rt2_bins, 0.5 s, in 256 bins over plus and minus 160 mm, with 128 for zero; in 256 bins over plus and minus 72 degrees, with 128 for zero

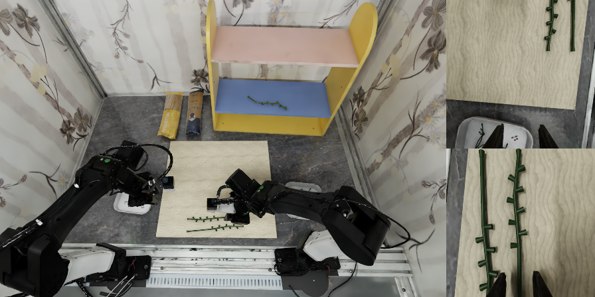R 150 -54 35, 0 50 -86, 100 -1 -1, 24. L 197 182 116, 1 -34 -94, -100 -2 0, 33. Camera -123 -50 894, 54 0 -84, -4 -100 -3

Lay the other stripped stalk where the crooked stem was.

0 155 74 177 117 125 131 168 128 128 128 128 128 128 165
